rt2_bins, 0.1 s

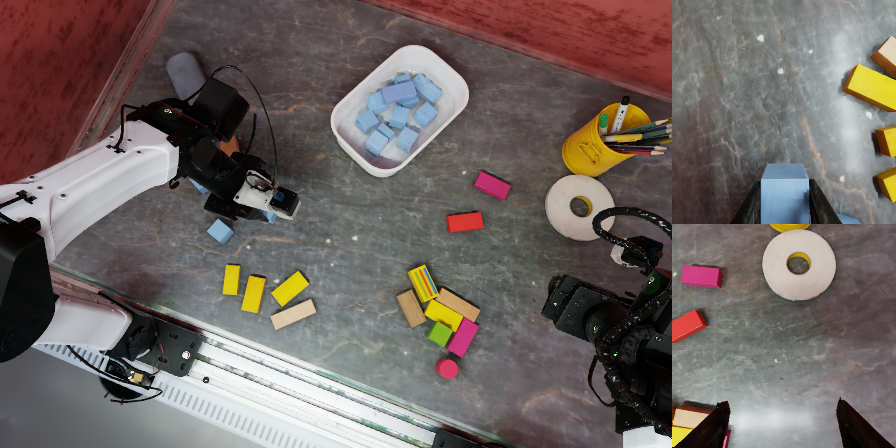R 294 -311 143, 51 -2 -86, -2 -100 1, 72. L 266 180 73, -3 -49 -87, -100 7 -1, 29. Camera 125 13 786, 21 7 -97, 35 -94 1

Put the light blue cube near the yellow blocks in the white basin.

0 128 128 128 128 128 128 52 138 123 131 126 127 137 204
